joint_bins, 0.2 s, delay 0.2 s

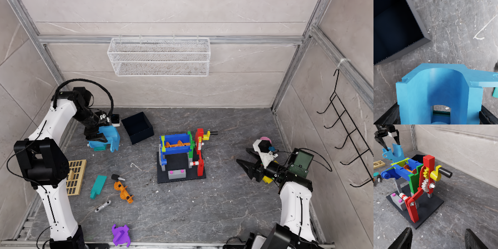R joints -30 65 39 -23 -71 -48, 287 -287 217, 65 72 -24, 74 -67 0, 60. L joints 4 122 116 -77 17 89, 444 289 152, 14 -29 -95, -99 -10 -12, 77. Camera -115 -77 873, 65 1 -76, 1 -100 0

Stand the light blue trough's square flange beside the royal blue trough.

128 128 128 128 128 128 164 114 122 128 125 124 114 99
